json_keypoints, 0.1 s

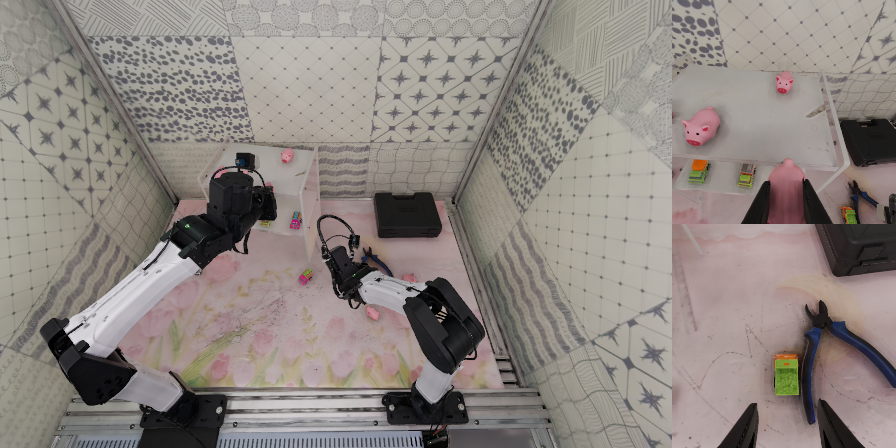R 370 -132 85, 70 -12 -71, -15 -99 2, 44. L 402 92 393, 92 -17 -36, -14 -99 9, 23. Camera -119 -69 903, 63 -1 -77, -1 -100 1
{"right": {"points": [286.6, -118.3, 169.5, 375.1, -101.0, 84.1, 365.6, -163.8, 85.2]}, "left": {"points": [292.1, 111.8, 436.2, 399.2, 70.7, 395.0, 405.3, 112.6, 391.0]}}

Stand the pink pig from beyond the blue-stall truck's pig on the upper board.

{"right": {"points": [286.6, -118.4, 169.5, 375.0, -101.5, 84.1, 365.5, -163.9, 85.2]}, "left": {"points": [305.6, 110.4, 430.5, 407.1, 69.8, 377.4, 414.8, 107.9, 377.3]}}
